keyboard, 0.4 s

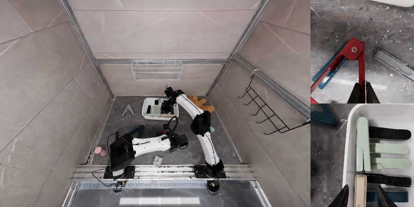R 60 675 484, -49 87 0, 4 2 100, 43. L 78 703 240, -8 87 49, 99 1 15, 8. Camera 801, 0 76 64, 100 0 0

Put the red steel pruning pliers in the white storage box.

R> d43 r9 s10 e2 j1 L> a22 r38 w32 e5 x8
